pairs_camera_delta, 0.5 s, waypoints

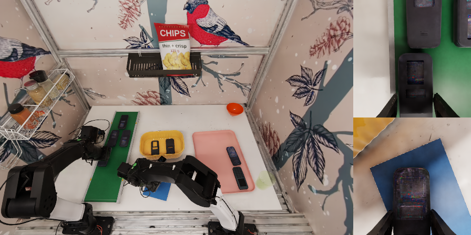R -107 306 826, 18 36 91, 81 47 -35, 46. L -385 201 885, -2 37 93, 100 2 1, 46. Camera 847, -1 -68 -74

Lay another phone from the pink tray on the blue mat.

R: position x=+11 y=+8 z=+5 rotation rx=-0.2 ry=+3.3 rz=-2.8 grip=-11 | L: position x=+4 y=+7 z=+1 rotation rx=-1.1 ry=+1.5 rz=-0.7 grip=-10
